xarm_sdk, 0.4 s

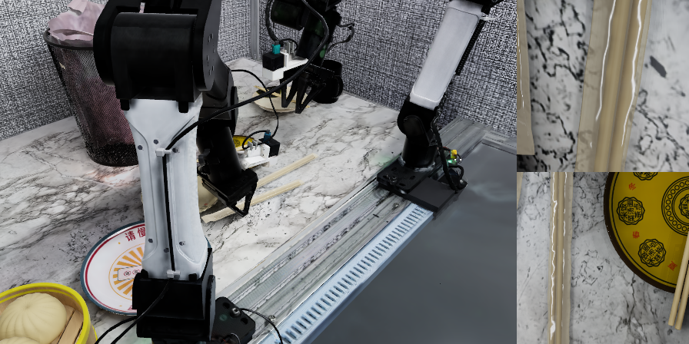R 232 -175 126, 3 41 -91, 100 -8 0, 33. L 178 43 14, -1 -25 -97, -100 9 -1, 34. Camera -282 464 516, 57 -60 -57, -72 -69 0
right.set_servo_cartesian([232.5, -175.2, 126.4, 180.0, -24.5, 85.6])
right.set_gripper_position(303)
left.set_servo_cartesian([177.7, 43.2, 14.2, -179.4, -14.7, -95.4])
left.set_gripper_position(307)

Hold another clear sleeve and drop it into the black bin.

right.set_servo_cartesian([232.7, -175.3, 126.3, 180.0, -24.5, 85.4])
right.set_gripper_position(310)
left.set_servo_cartesian([164.7, 85.6, 14.3, -180.3, -14.2, -96.8])
left.set_gripper_position(304)
